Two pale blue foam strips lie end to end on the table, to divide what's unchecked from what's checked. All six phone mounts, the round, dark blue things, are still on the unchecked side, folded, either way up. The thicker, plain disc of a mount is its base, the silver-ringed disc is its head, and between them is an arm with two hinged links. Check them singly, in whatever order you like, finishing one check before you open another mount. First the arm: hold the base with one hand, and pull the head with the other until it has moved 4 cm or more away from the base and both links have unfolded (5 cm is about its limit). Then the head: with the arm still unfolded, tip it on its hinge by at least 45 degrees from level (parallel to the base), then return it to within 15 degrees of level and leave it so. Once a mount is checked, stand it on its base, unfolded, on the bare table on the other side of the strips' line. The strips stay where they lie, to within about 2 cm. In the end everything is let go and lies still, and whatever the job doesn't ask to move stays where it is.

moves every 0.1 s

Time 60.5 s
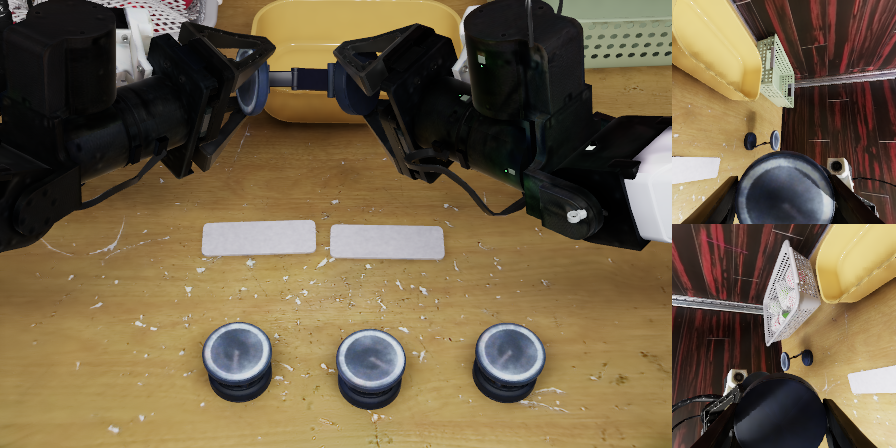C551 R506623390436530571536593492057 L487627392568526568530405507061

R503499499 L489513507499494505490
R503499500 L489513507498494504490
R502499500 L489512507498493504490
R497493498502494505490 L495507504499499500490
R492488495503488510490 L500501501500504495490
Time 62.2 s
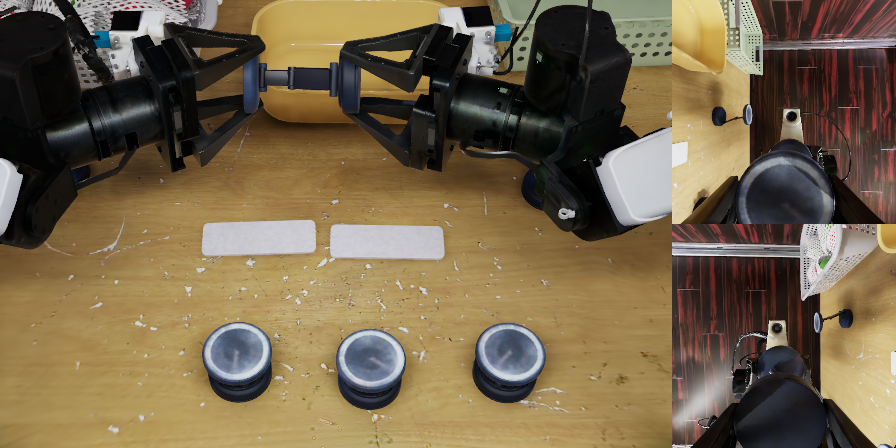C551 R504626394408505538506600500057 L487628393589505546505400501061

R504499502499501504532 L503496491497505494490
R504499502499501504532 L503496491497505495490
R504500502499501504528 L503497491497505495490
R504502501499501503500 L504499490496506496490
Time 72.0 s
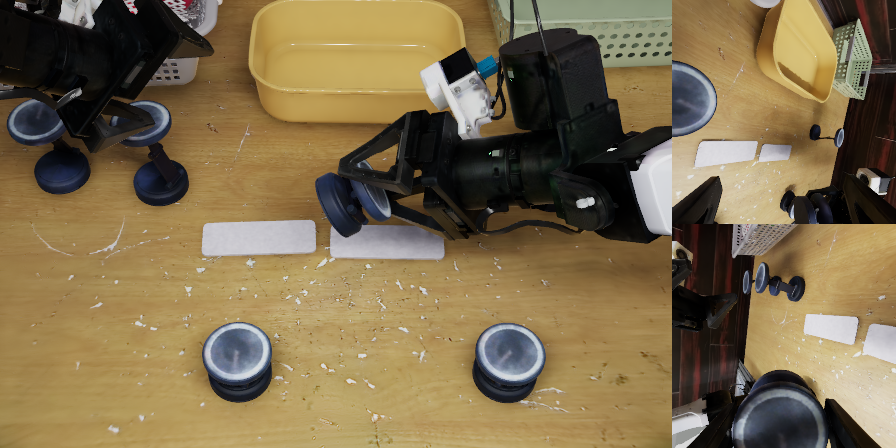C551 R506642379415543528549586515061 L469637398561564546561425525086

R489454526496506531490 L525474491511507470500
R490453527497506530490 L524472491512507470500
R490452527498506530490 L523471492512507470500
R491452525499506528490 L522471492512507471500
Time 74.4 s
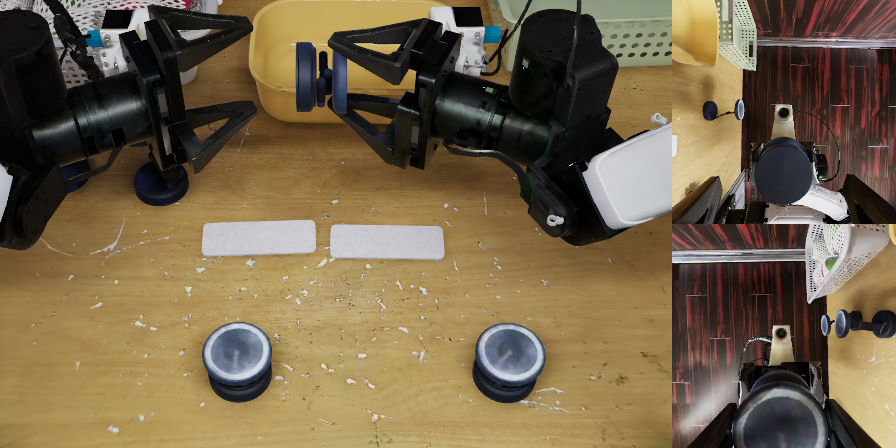C551 R502625394409502541502600498061 L485626392590502544501400503086

R500502500
R500502500
R500502500
R500502500
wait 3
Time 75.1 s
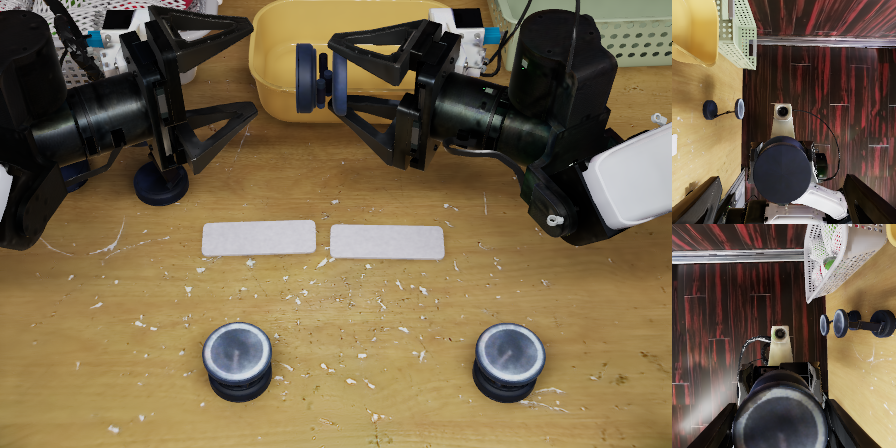C551 R502625394409503541502600498061 L485626392590502544501400503086

hold
L507501499
L514501499
L520500499
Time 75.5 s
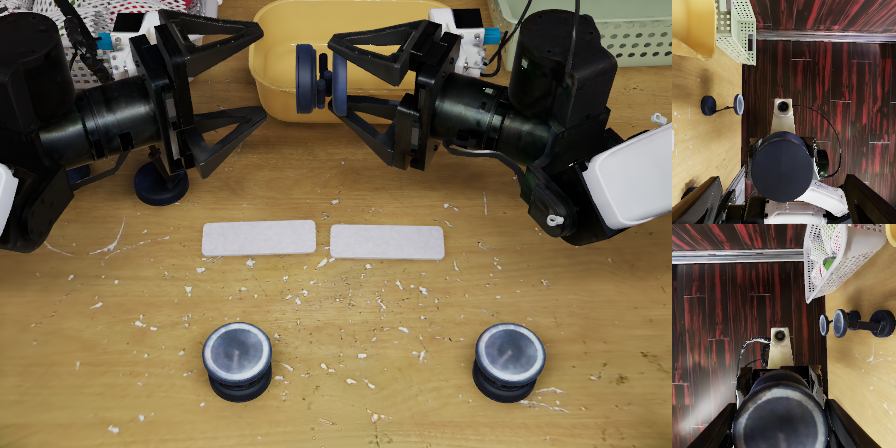C551 R502625394409503541502600498061 L488626390591502541501400504086

L521500503
L521497506501496501500
L521494509502496500500
L516492510502496500500
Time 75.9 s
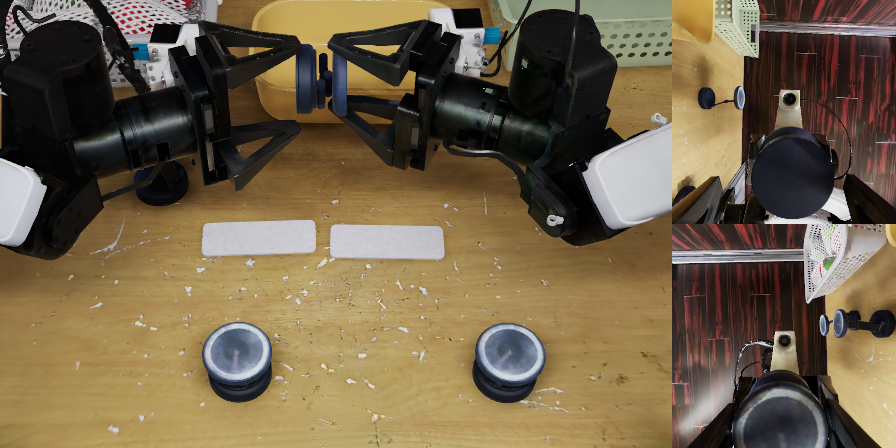C551 R502625394409503541502600498061 L495627388592504540502400505086

L510493511502496500500
L505494511502495500500
L504493510502496500500
L503494508502497500500
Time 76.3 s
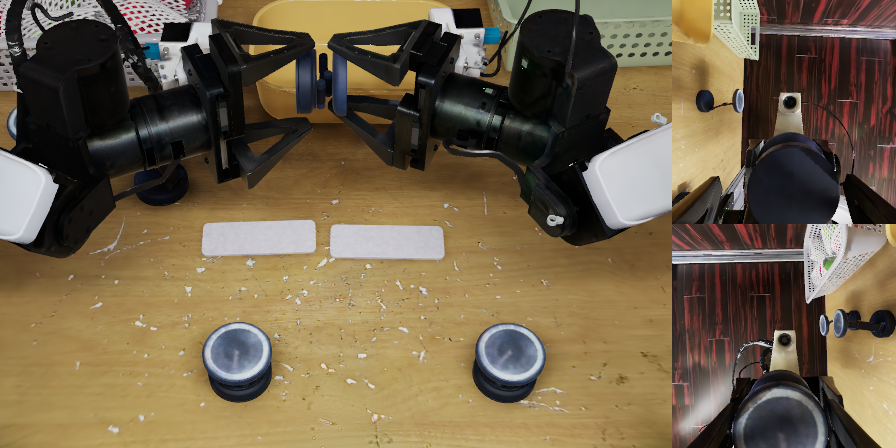C551 R502625394409503541502600498061 L497627389591504541502400505086

L502493508502497500500
L501494507502498500460
L501494507502498500460
L501493507503498500460
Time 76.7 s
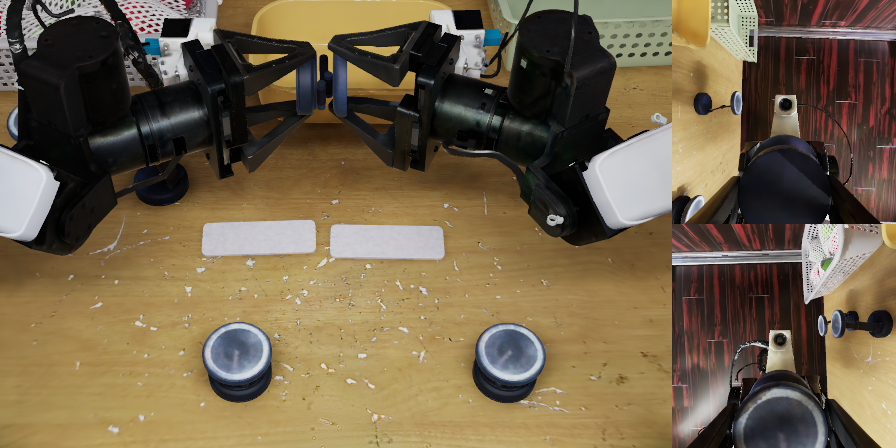C551 R502626394409504542503600497061 L497627390591504542502400505058

R500498500 L501497505501499500460
L501497505501499500460
L500498504501499500460
R502499495501496500490 L498498502
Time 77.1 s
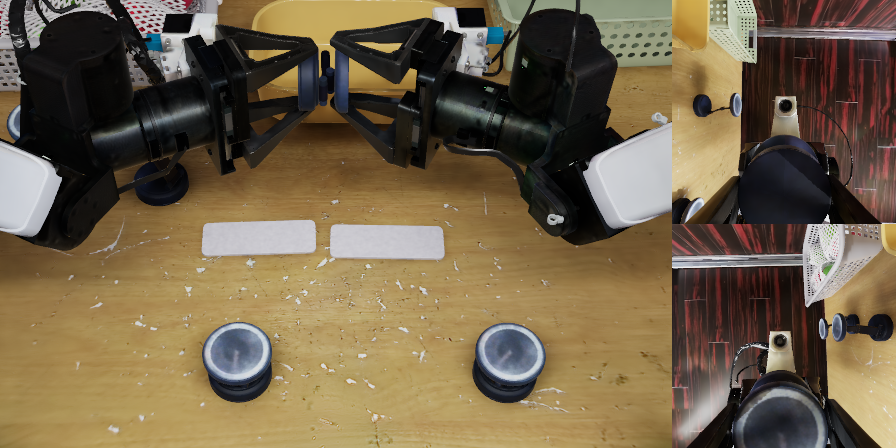C551 R502625395410503543502600498061 L498626390591504542502400504058

R505500493501495500490 L496499500501500500490
R513500492501494500490 L492499499
R520500492501495500490 L489499498
R526500493500496500490 L484499500
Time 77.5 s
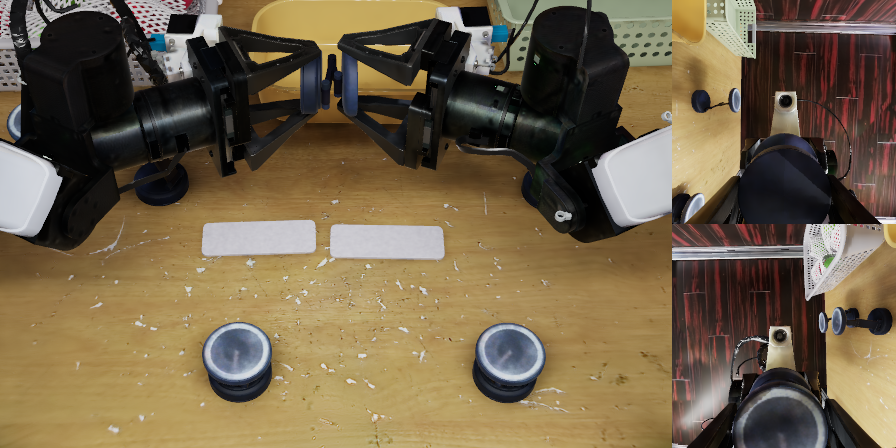C551 R504625394408503538502600498061 L498626389592503540502400504058

R530500496 L479500502
R528501499500501500490 L478500503500497500490
R527503503499504501490 L480502501499497500490
R524504507498506501490 L483503499498497500490
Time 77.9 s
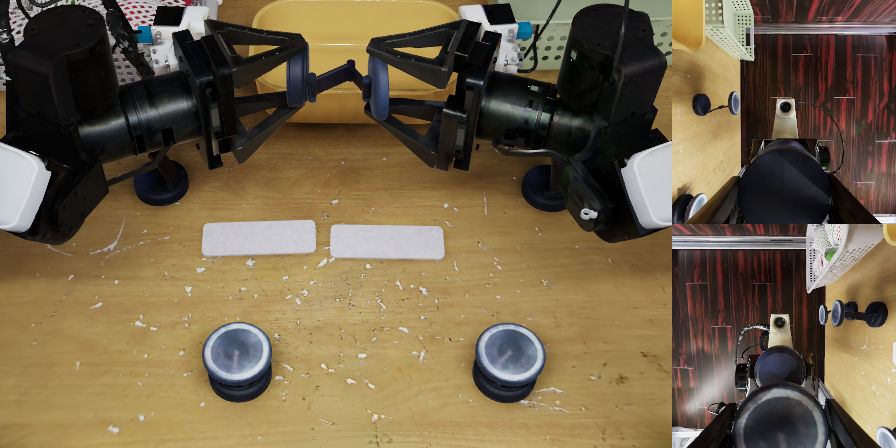C551 R510624392406502534502600500061 L495625390592503540502400502058

R521504509498507501490 L484504500498497500490
R520503515498514501490 L481503506498490499490
R522503520498520501490 L478503512498483499490
R524503524498528501490 L476503512498475499490
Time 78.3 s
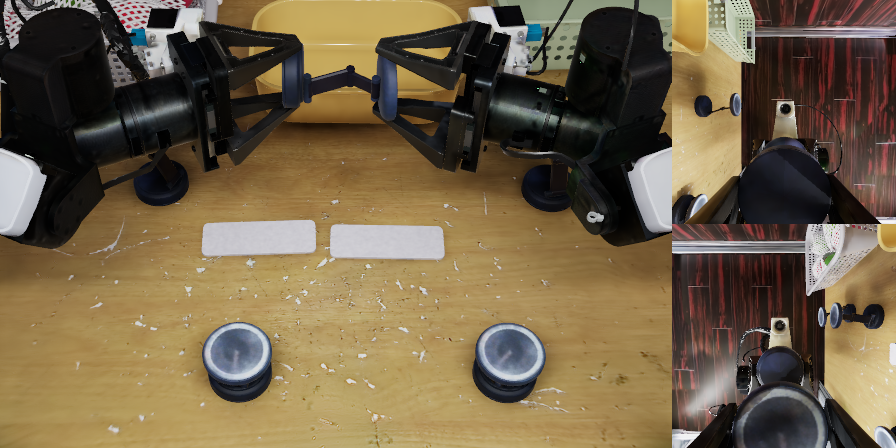C551 R511624392407502537502600500061 L494625390590503543502400502058

R525503526498533502490 L476503511498469499490
R525503525498537502490 L476504507498466498490
R526503525498538502490 L476504506498465498490
R527503523498538502490 L477504504498466498490
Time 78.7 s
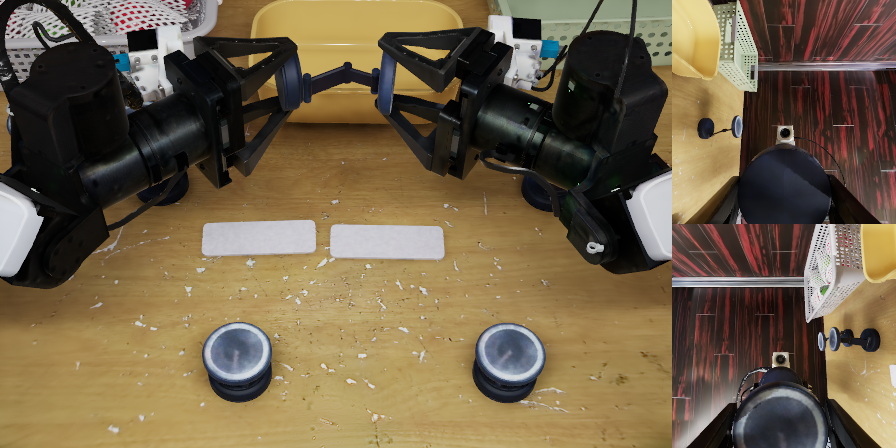C551 R512624394418501557502600500061 L493625389577502564502400502058

R527503522498537502490 L478504502498467497490
R525504518498532502490 L482505500498473497490
R522505515498526502490 L484505499498479498490
R520505512498522502490 L486505498498484498490
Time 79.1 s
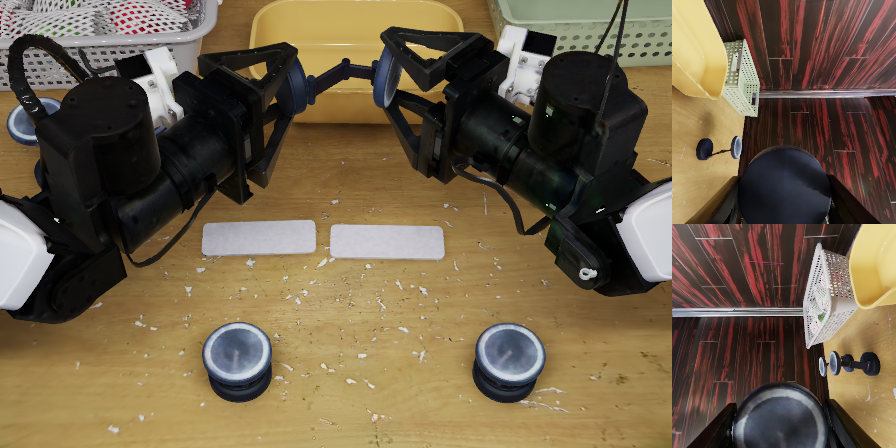C551 R513624395430501572502600500061 L494625388563502578501400501058

R519504511498518502490 L487505498499488498490
R517504509498514502490 L489505497499493498490
R516504507498511502490 L492505496499496498490
R514505505498509502490 L495505494499498499490
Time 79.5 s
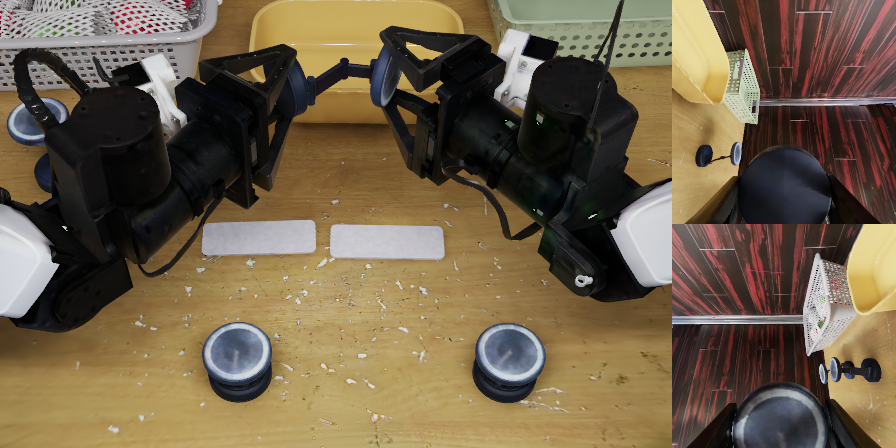C551 R513624395434501575502600500061 L493625388558502581501400501058

R512505504498508502490 L497505493499499499490
R512505504498508502490 L496505494
R513505505498508502490 L496505494
R514505506498508502490 L496505495
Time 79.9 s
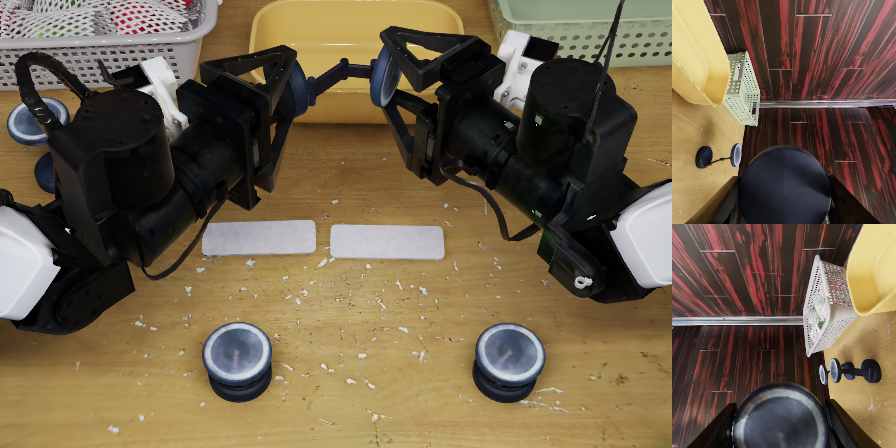C551 R513624395434501576501600500061 L493625387557502582501400501058

R514504506498508501490 L496505495
R514504506498508501490 L496505495
R513505505498508501490 L496505495
R512504505498507501490 L496505496
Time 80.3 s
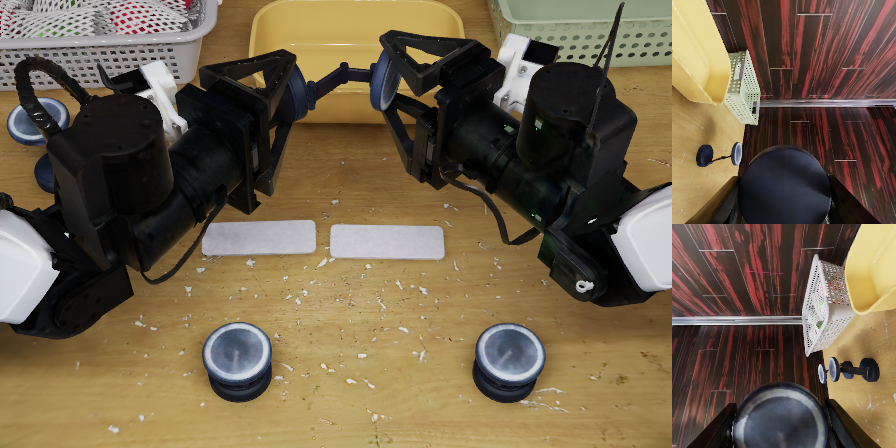C551 R513625394434502575502600500061 L493626387558502582501400502058

R512503507499507502490 L496503497
R512500508499507502490 L497501498
R512499509500507502490 L498500499
R511498509500507502490 L497499499
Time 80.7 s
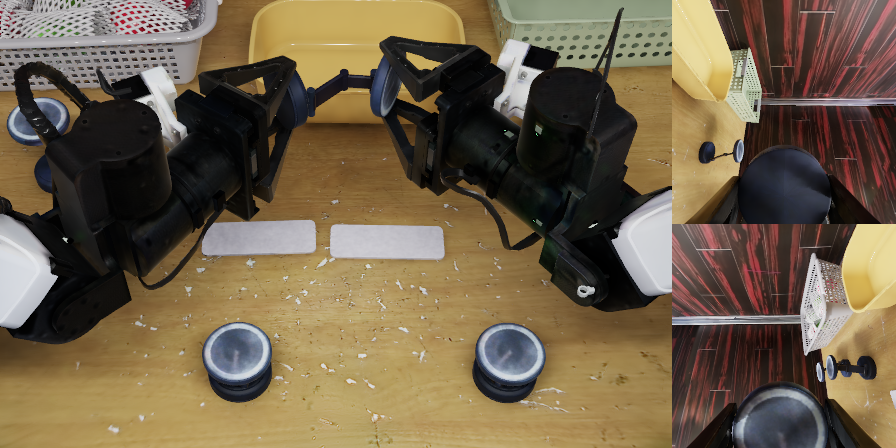C551 R513625394434502575502600499061 L493626386558502581501400502058

R511498509500507502490 L497499499
R505499505500500502490 L504499495500507500490
R499499500500493501490 L510500491500515500490
R496499498500486501490 L510499491500522500490
R493498496500481501490 L510499491500527500490
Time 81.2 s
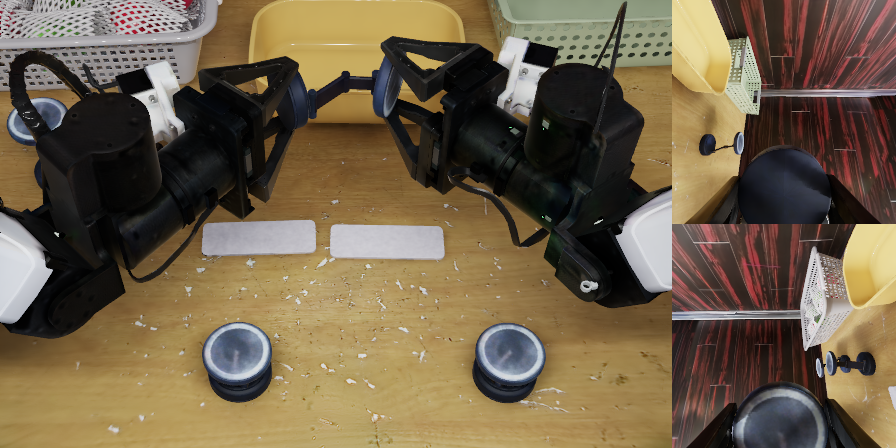C551 R514625394430502571502600499061 L494626386566502575501400502058

R492498495500477501490 L508499493500529500490
R490498494500475500490 L506498494500529500490
R490497493500474500490 L506497497500528500490
R491496493500474500490 L506495500500528500490
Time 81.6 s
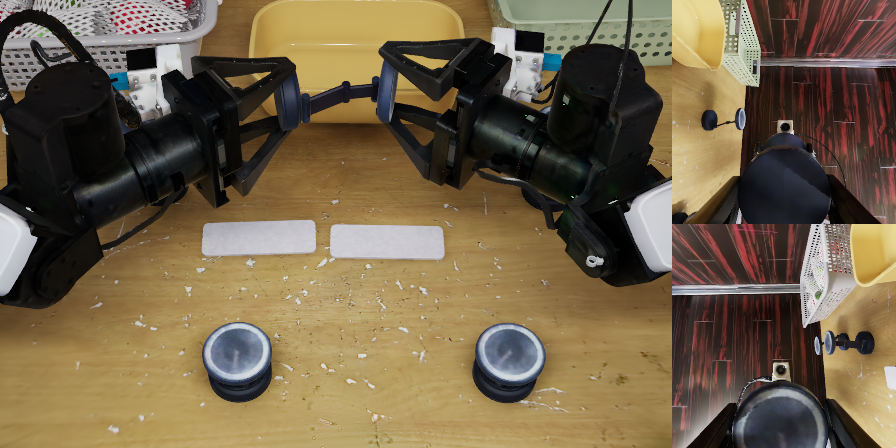C551 R513626393417503556502600498061 L493627386582503557502400503058

R493496494500476500490 L505496504500524500490
R493497494500477500490 L502496507500521500490
R495497497500483500490 L499496510500513500490
R497497500500488500490 L497496513500507500490
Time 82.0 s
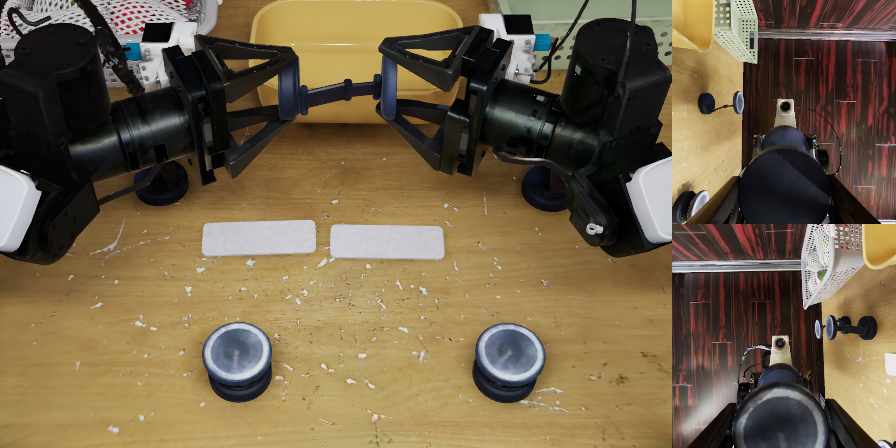C551 R512626394410503544502600498061 L494627388591503542502400504058

R497497499500492500490 L497497510
R497498500500495500490 L497497509
R497498500500495500490 L497498508500499500531
R497498500500496500490 L497498509500498500531
